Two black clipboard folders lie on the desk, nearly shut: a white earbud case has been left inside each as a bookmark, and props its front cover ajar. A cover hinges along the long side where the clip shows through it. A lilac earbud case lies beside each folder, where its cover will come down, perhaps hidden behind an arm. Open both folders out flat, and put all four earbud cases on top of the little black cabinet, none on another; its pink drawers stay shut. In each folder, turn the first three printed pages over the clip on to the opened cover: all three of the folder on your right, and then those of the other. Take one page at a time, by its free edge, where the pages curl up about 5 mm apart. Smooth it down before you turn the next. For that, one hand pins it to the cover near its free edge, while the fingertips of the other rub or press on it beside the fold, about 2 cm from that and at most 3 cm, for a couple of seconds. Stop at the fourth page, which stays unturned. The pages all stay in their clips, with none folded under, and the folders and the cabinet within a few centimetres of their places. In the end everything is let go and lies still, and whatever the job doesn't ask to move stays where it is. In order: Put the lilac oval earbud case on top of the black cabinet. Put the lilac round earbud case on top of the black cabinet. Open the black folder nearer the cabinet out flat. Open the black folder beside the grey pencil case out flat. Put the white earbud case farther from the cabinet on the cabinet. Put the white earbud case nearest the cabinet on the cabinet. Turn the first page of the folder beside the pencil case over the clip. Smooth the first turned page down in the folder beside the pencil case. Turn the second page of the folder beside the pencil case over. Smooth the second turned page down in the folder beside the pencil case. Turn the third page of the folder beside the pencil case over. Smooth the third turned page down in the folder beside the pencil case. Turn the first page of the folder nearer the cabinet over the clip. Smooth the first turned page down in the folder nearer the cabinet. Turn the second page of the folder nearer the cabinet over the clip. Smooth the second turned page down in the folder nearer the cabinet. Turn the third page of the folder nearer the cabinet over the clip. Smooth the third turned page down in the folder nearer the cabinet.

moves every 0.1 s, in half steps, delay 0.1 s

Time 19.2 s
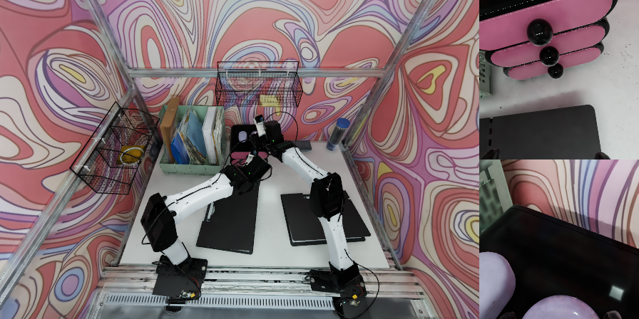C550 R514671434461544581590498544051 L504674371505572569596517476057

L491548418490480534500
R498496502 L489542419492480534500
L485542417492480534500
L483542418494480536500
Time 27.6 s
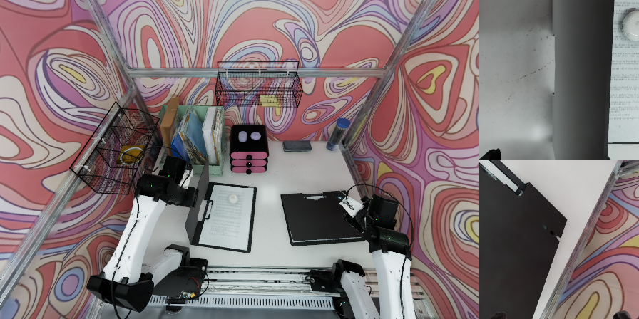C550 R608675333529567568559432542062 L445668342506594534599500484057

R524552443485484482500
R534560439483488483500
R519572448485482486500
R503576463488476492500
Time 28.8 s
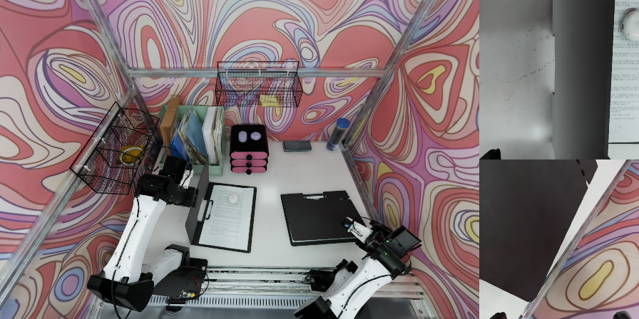C550 R618692320533568565544428553062 L445668342506594534599500484057

R485534497501492504500
R485536497501492506500
R485534495501494506500
R483530497501494506500
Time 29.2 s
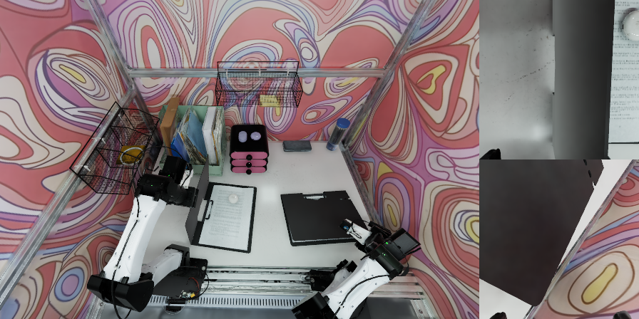C550 R618695320532568566543427554062 L445668342506594534599500484057

R482524499501494506500
R484520499501496506500
R483520497501498506500
R483520497501498506500
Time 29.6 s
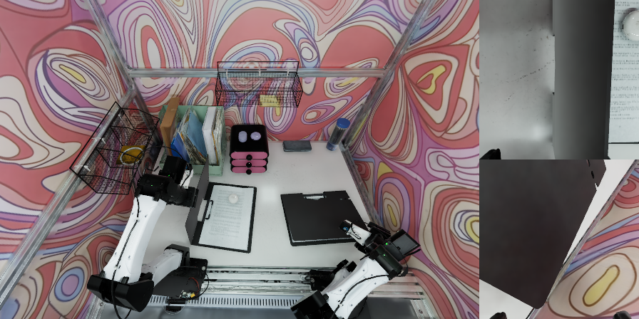C550 R618695320531568567542427554062 L445668342506594534599500484057

R485518497499498506500
R489512498499498506500
R493508497
R495506497
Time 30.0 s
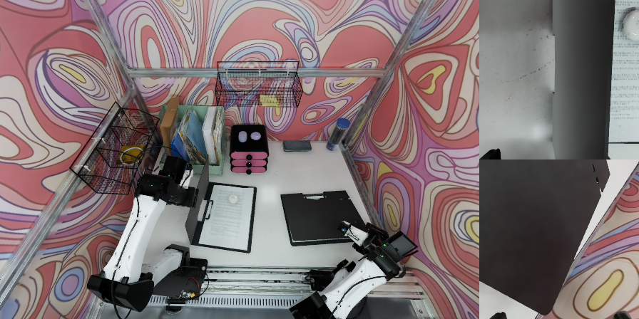C550 R616697320530568567542427554062 L445668342506594534599500484057

R498506498
R498504498
hold
hold
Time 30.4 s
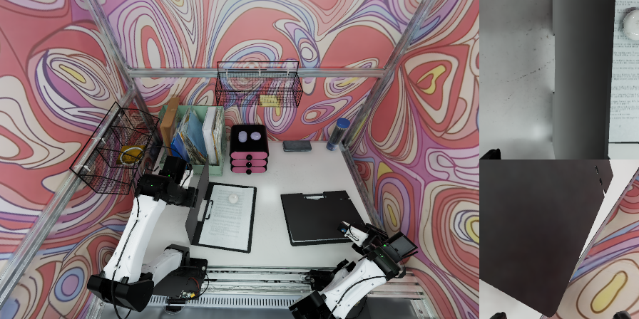C550 R616698319529568567543428555062 L445668342506594534599500484057

hold
hold
R503520504500498500515 L475508496504500499535
R503542506500494500515 L450514493506498499535
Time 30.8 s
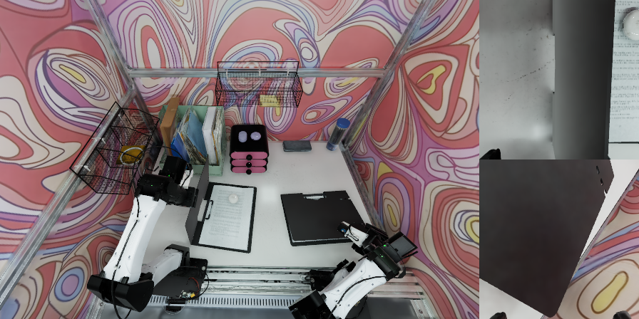C550 R616698319528568567543428555065 L445668342506594534599500485064

R502544520500486500509 L428524486508500497520
R504526532501480496500 L426528485509506496500
R507504539505478493500 L444526492511514496500
R507478539505480495500 L449530499513520496500
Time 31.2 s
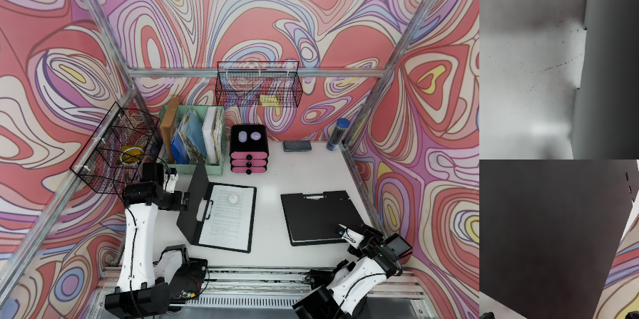C550 R615706321521571567543432559077 L431671339503593536600499495091

R506458535502484500500 L450536503515524495500
R506444535500486502500 L446538504515522495500
R509430537501488504500 L447542511518522497500
R504434532497490509500 L449548519520522496500
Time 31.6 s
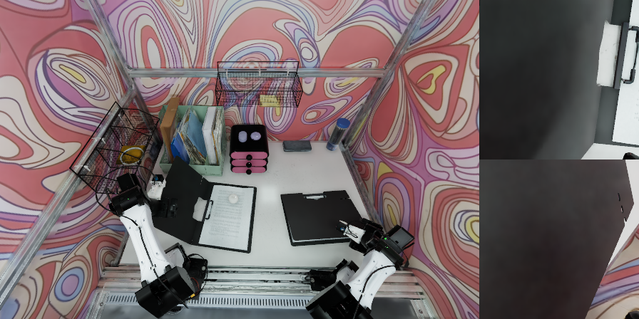C550 R615703326514573567539434564077 L420676336505592539600497495091

R499434531496490513500 L447552524520522496500
R496432535495490515500 L448560526520518496500
R493432538495492517500 L452564527522518498500
R491434540495492519500 L456564526522516500500
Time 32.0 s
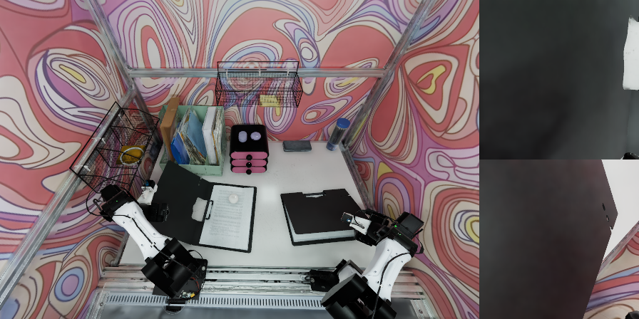C550 R615693331503576564538439570077 L409688337509590542599493492092

R488432547494492523500 L460562525522514498500
R487428553495492527500 L460564525520512498500
R487434551496494525500 L468558524518510499500
R484438556495496527500 L474554523516508499500
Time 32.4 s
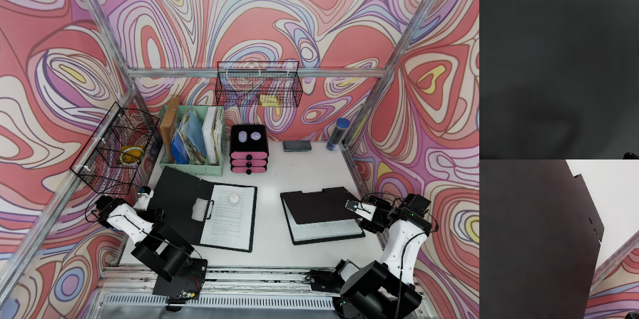C550 R615683340492578561540446574077 L402699338513588545599491489092

R480442558493496530500 L478550522516506499500
R480444560493496530500 L481548520514506498500
R481446564493500532500 L486548515511504496500
R482448568494502534500 L488544514511504496500
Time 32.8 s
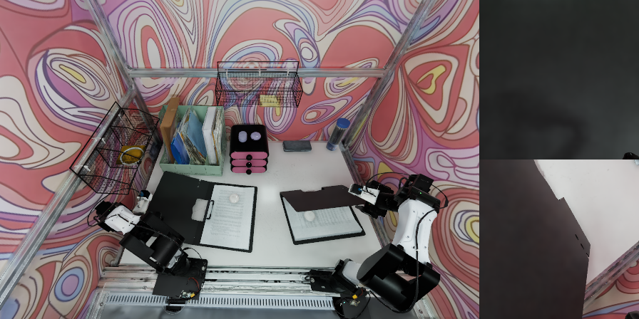C550 R614675349480579558544454577077 L398707340514587547599491487092

R482450568493502532500 L492542512509504496500
R484456572494504534500 L494540511509502496500
R485460574494506536500 L496536511509502496500
R487462573494508536500 L497532509509502496500
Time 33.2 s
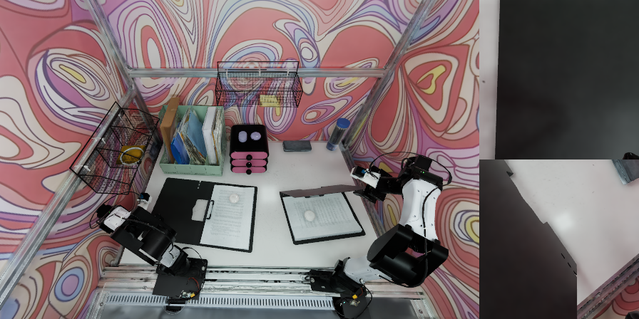C550 R614669360471577556549461578077 L395712341515587547599490487092

R487466577493512538500 L493526507508502497500
R490468581491514542500 L491522508508502497500
R489476565493512538500 L495516507508502497500
R491486563491516540500 L499508508508502497500
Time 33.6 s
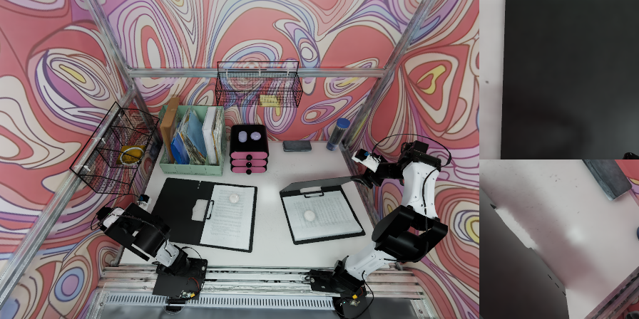C550 R615665373461573556557471577077 L393716341515587548599490487092

R491492561488518545500 L503500508508502497500
R490502567484520550500 L505498507508502497500
R490512567483520552500 L505500507508502497500
R484522558482518548500 L505498507508502497500
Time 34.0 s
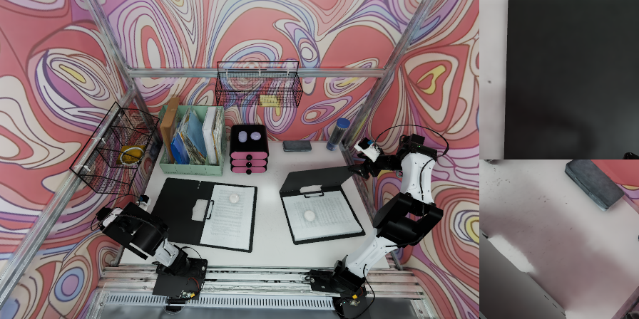C550 R616667384451567556569490572077 L393717341515586548599491486092

R481520550485516539500 L505500505508500497500
R481514542490512532500 L505500503
R485506539492510526500 L506502501
R490502532495508519500 L508504499
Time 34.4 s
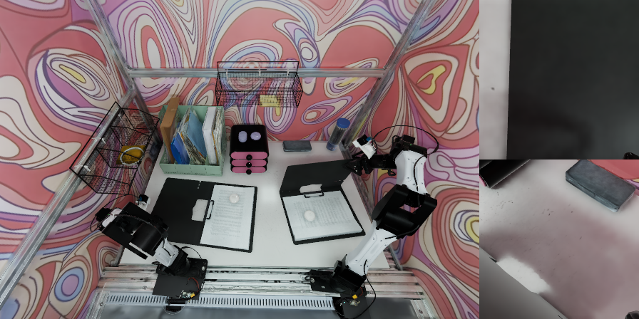C550 R614671390444563554574509567077 L392716342516585551599491486092

R489502528497506515500 L508504497
R488502524498504513500 L506504497
R488504526498504513500
R488508526496504513500
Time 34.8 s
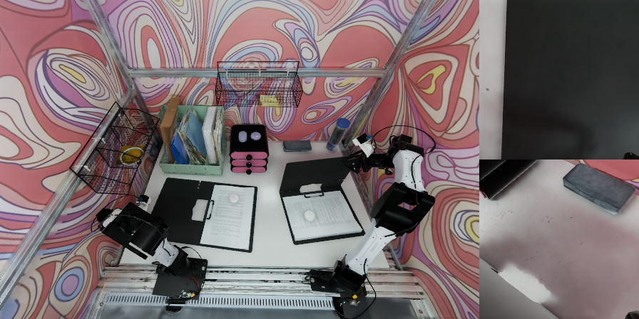C550 R614672392443561555576513564077 L393717342516584551598490486092

R488510526496504513500
R488508524496502511500
R491502520499500508500
R493498516499500506500
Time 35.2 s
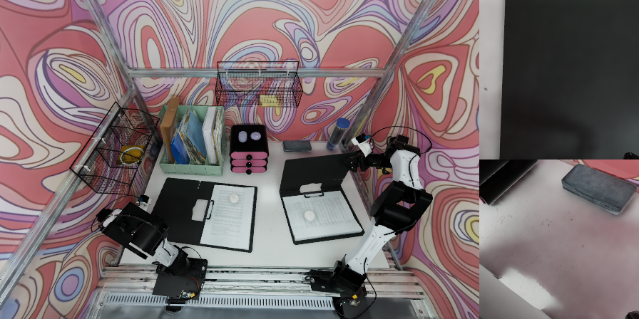C550 R614675394441560554576518562077 L393717342517584551598489486092

R492494512
R492494512
R492494512
R492494510
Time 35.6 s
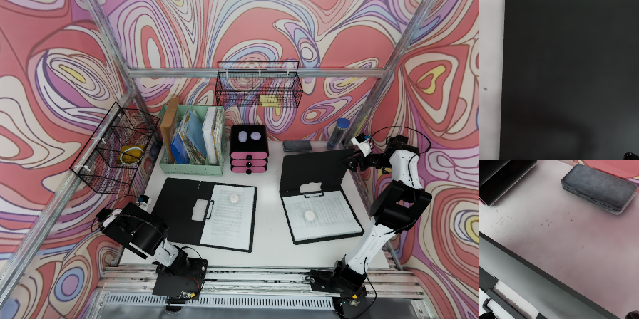C550 R614675395441560554576519562077 L393717342517584551598489486092

R492496510
R493498505
R494498503
R496498501
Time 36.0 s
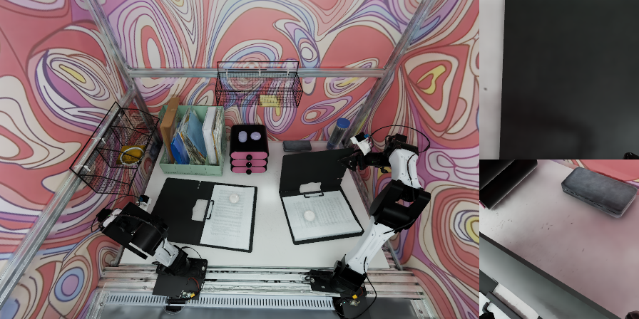C550 R613674396441559554576519562077 L393717342517584551598489486092

hold
hold
hold
R497516507507498503500 L504476499498500500488
R496534513509498506500 L508452499498500500488
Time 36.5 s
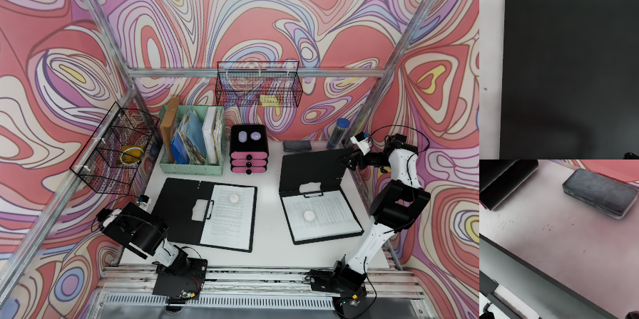C550 R613674396440559555576519562077 L393717342517584551598489486089

R492548526511498514500 L531438503502504502493
R492552534507500519500 L552434507502506502500
R494544536505502519500 L564448507502508498500
R493536540502504522500 L578468506501508494500
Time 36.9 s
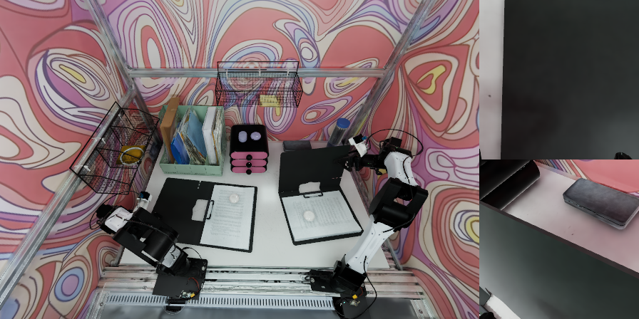C550 R611680401435550557573521565077 L398707344514583553598496482081

R493530542496506525500 L590486504502508489500
R492528546493508530500 L601494506502510487500
R494522536494506523500 L572494505502506489500
R497516537492508522500 L567490510504506491500
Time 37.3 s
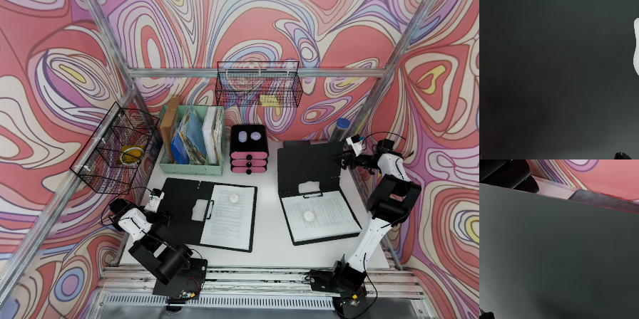C550 R610685407430542558571532562077 L412705344519583553596494474081

R499514539490510522500 L573490513505506493500
R500516547488510524500 L590488514507510495500
R500514536491508520500 L563488513505506495500
R503520538487510519500 L553490513506502497500
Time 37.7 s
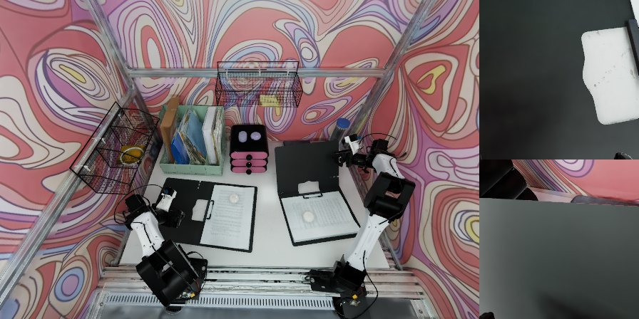C550 R609687412428538558569543558077 L424704346525581554594493467081

R503524540485512517500 L558492516504502497500
R505534548481516518500 L576490517506506499500
R505528538486512513500 L550488516506500501500
R506530535485514509500 L544490519506496501500
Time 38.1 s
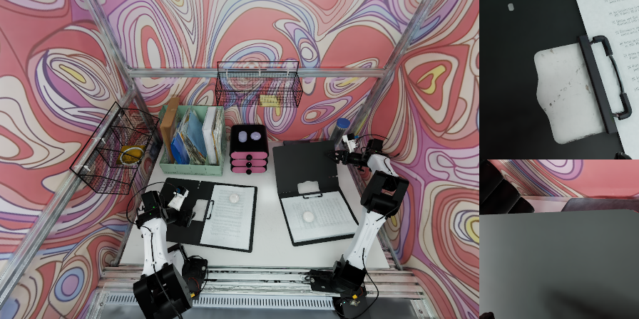C550 R608692418427536558567554551077 L436703347531579554591493459081

R509532537483516507500 L549492522506496501500
R509540541481520505500 L569490524508502501500
R510534535486516500500 L543486525509496503500
R512536530487518496500 L540484529511492502500
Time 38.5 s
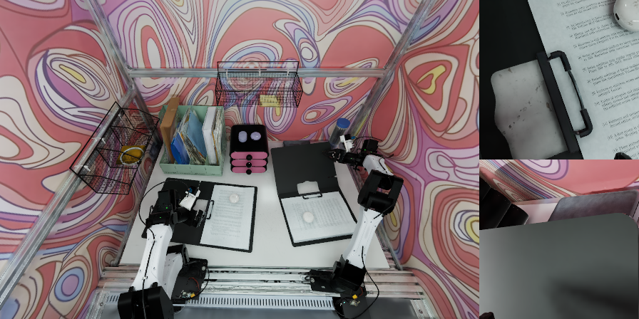C550 R607697423428536559565564541077 L450702347536578552587492451081

R514538530486518492500 L545484535511492502500
R516544532484520491500 L567482535514500501500
R517538525488516490500 L544482533513494502500
R516538523490516488500 L543480537514492501500
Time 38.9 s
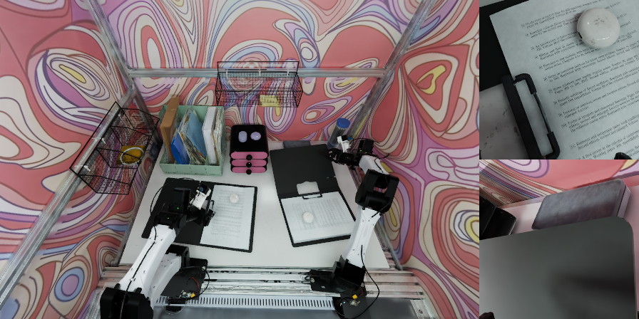C550 R607702426430540560567567533077 L459701348538576552584494447081

R518538521491516485500 L550478540516494501500
R518542523491516481500 L573474542518500501500
R518536519493512483500 L552470541518496499500
R526536520494512477500 L551460548522494496500
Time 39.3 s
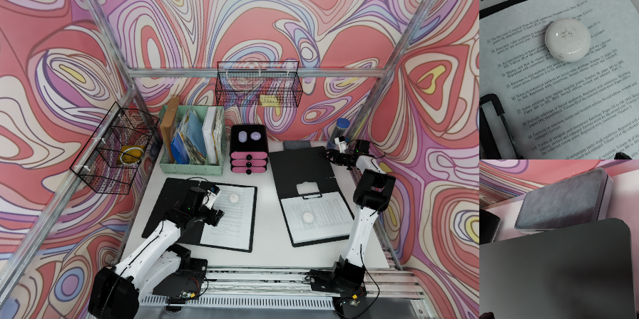C550 R607707428434546560570567526077 L469703348539578549581496442081

R536536518494512469500 L556452551523494494500
R548526516500510457500 L551450548523496494500
R555520512503508449500 L532454543521494494500
R549486501504506453500 L511458539519490495500
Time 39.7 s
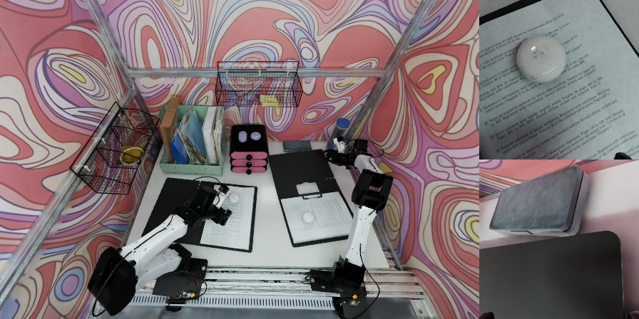C550 R610711430443555561579558522077 L476703350540577550580497440081

R541454493505504459500 L506462533515492495500
R531452490505504469500 L506464531515492495500
R517436469507504470500 L507464529513494496500
R507426448511504470500 L507470525511496496500
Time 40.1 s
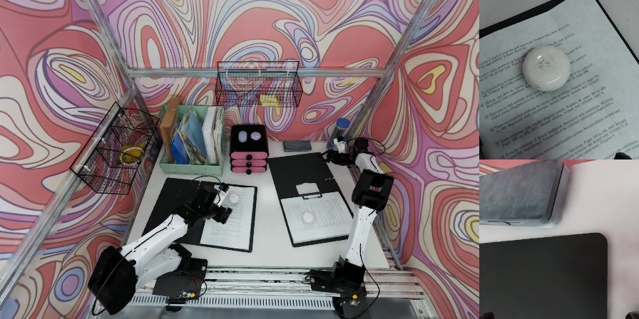C550 R612710428449562560584550520077 L476700353539574554582499442081

R502432441511504472500 L503480516508496497500
R498442441513504471500 L501494506
R498458441515504471500
R493474428511504472500
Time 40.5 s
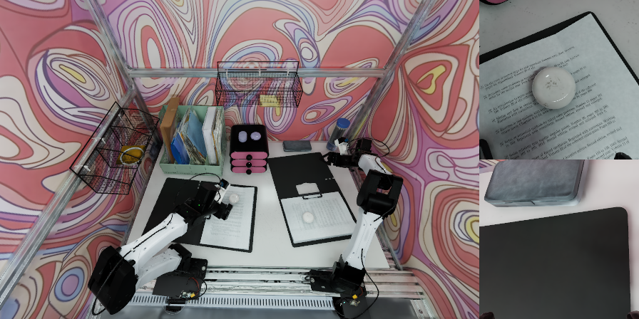C550 R608705417452565559587545520077 L477698355540572557582500443081

R502474455514504475500
R505468459516504475500
R502466453517504472500
R494472430513504473500
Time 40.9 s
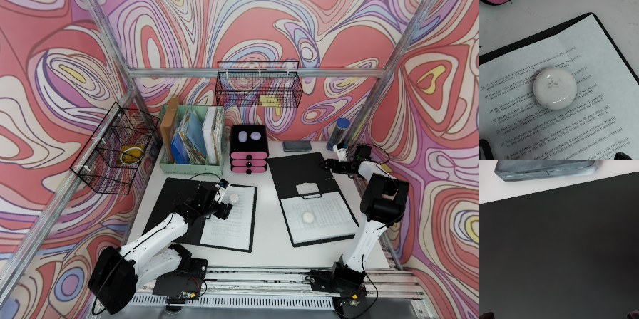C550 R604705405456567560589541520077 L477698355539572558583500444081

R500470453514504475500
R502468455516504475500
R501476449513506473500
R491484424510506474500
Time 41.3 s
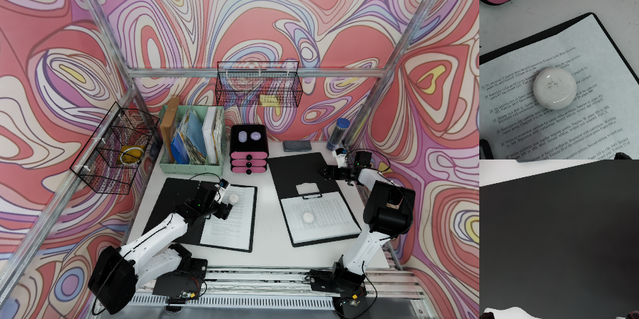C550 R600703396459568561591536521077 L477698355539572558583500444081

R499480449512506476500
R502476453514506475500
R503482447512506476500
R493486426510506476500
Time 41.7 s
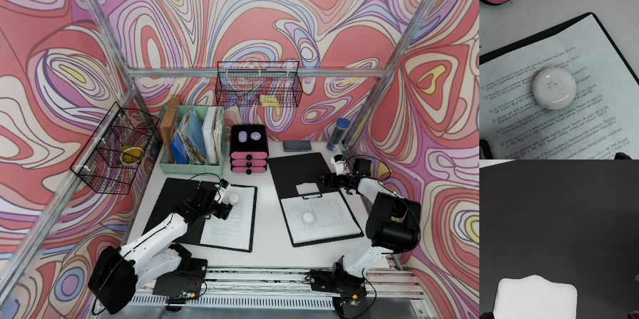C550 R596702384463569562593531521077 L477698355539572558583500444081

R499484447510504478500
R501484449510506476500
R500490443510506476500
R492496420508506476500
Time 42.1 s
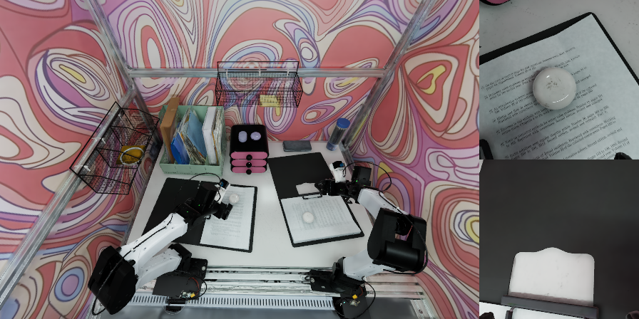C550 R592700374466570563594526522077 L477698355539572558583500444081

R500492443508506478500
R500492445506506479500
R497498438504508477500
R489506417502508477500
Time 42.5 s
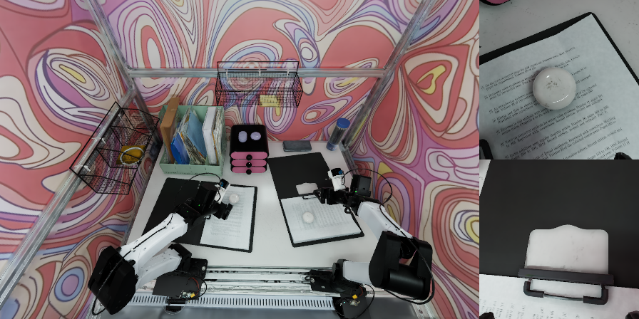C550 R588698366469569565595521523077 L477698355539572558583500444081

R499504435503508481500
R503504437501510482500
R500510431499512482500
R491512414498510480500
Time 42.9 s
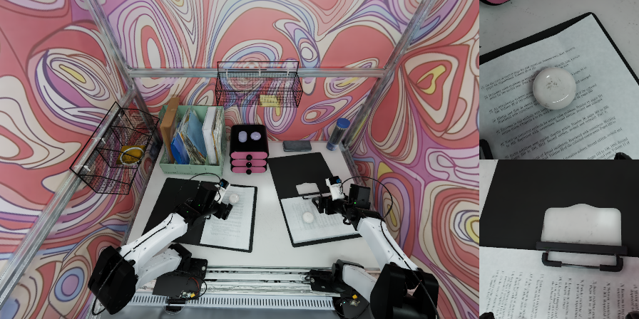C550 R583697354473570566596514524077 L477698355539572558583500444081

R501512435499512484500
R505514436497514484500
R505520436493516485500
R502518431495514485500
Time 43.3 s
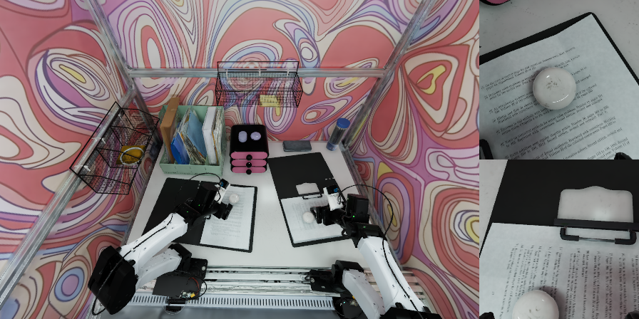C550 R580696345476570568596510525077 L477698355539572558583500444081

R507516440497514484500
R516522454496516487500
R518524462494516487500
R519522468496516487500
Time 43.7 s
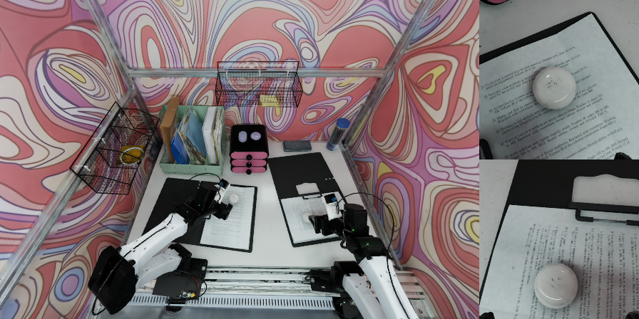C550 R576695335478570568597506525077 L477698355539572557583500444081

R517520472498516488500
R520518478498516488500
R523516482500516490500
R523514484500516490500
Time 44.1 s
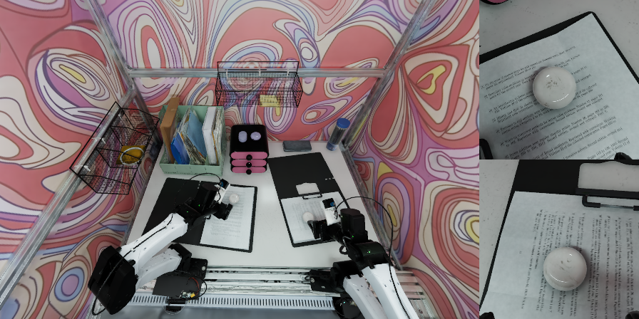C550 R575696331479572567597505525077 L477698355539572557583500444081

R522510486502514489500
R520512488502514489500
R522510496502514489500
R525508502504514491500
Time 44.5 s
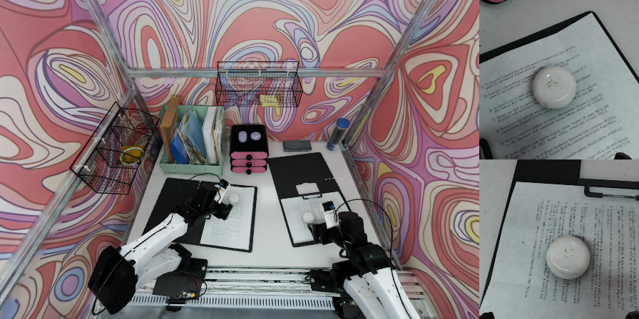C550 R574696328480572566597504525077 L477698355539572557583500444081

R525508506504514491500
R525506506504512491500
R523506506504512491500
R519504507505510493500
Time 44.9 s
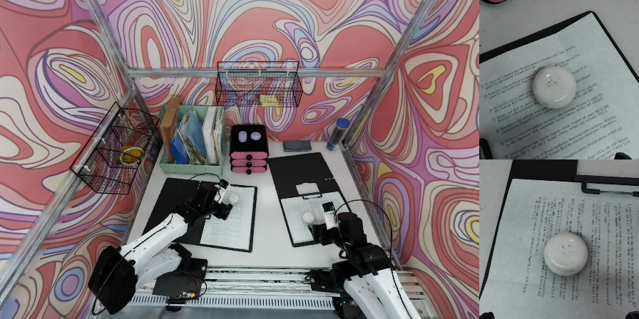C550 R575697328482573566597503523077 L477698355539572557583500444081

R513500506505506495500
R509498506506504497500
R503494506
R501496504
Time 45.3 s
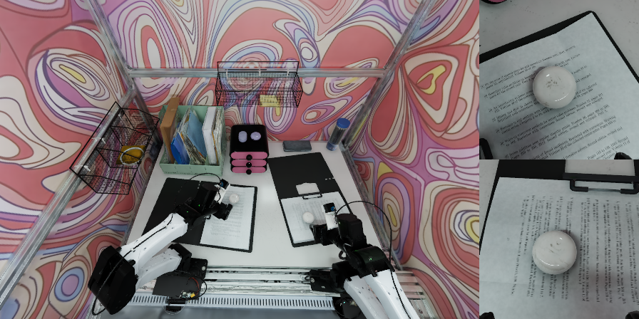C550 R577698328486572568598500520077 L477698355539572557583500444081

R498498502
R498498502
hold
hold
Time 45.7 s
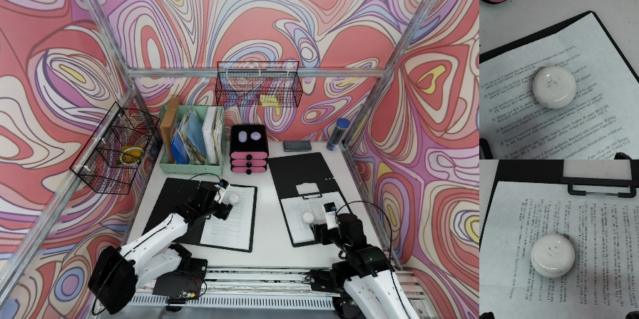C550 R577697329487571569598500519077 L477698355539572557583500444081

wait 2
R491514520 L514512520502502500500
R485528543502496502500 L527524540504502497500
R478538561504496501500 L541534560506502497500
R476534571509496503500 L550530572511500492500
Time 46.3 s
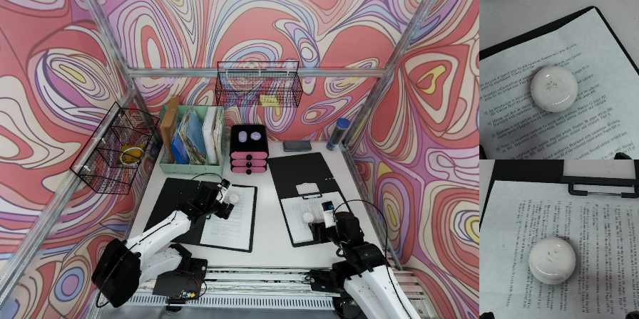C550 R576703333487574566598499519077 L479704358537575554583500444081

R473516578517494505500 L555514580516500489500
R475500567519496505500 L549496570520502486500
R479502555519494505500 L541492560520502486500
R481508540517496505500 L538488552520502486500
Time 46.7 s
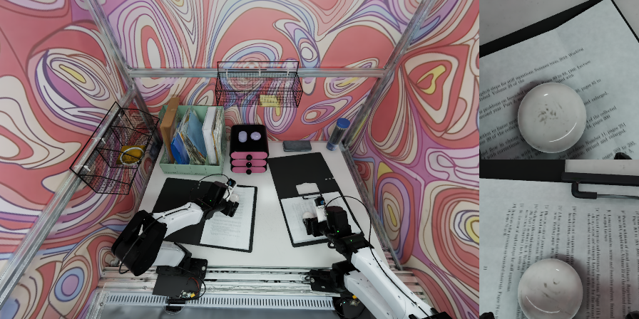C550 R574709340487574566598499519077 L483712364537575554583500444081

R485516531515496503500 L532496545518502489500
R486516525511496502500 L527502538515502491500
R488508523509496503500 L522500531513502492500
R487502519509496503500 L516500522511502494500
